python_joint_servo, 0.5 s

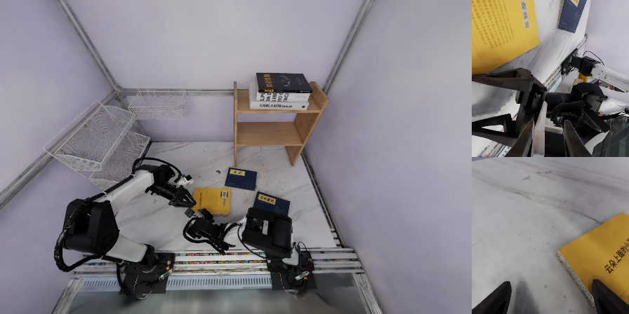R joints 74 114 47 34 18 10, 175 139 28, 52 68 -51, 81 -59 4, 79. L joints -9 92 63 -76 58 9, 204 127 147, -27 -82 -51, -4 -52 85, 26. Camera -56 -61 795, 63 -1 -77, -1 -100 1
right.servo_j([1.285, 1.982, 0.820, 0.589, 0.314, 0.166])
right.gripper.move(0.079)
left.servo_j([-0.151, 1.603, 1.098, -1.327, 1.010, 0.163])
left.gripper.move(0.026)

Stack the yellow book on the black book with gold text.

right.servo_j([1.300, 1.977, 0.787, 0.548, 0.258, 0.185])
right.gripper.move(0.080)
left.servo_j([-0.139, 1.581, 1.107, -1.255, 1.047, 0.166])
